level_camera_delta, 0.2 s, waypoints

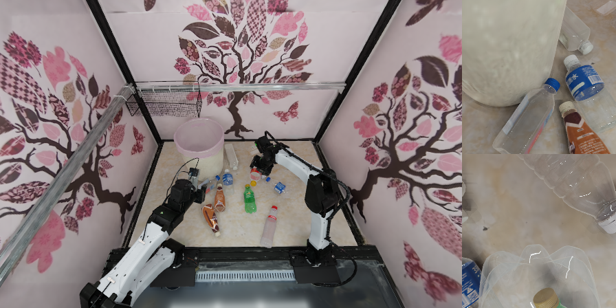R 138 770 527, -23 95 23, 88 30 -37, 58. L -152 683 387, 23 52 82, 96 0 -27, 55. Camera 897, -1 77 64, 100 1 0

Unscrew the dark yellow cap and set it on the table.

R458470459489523520490 L551473471496530502499
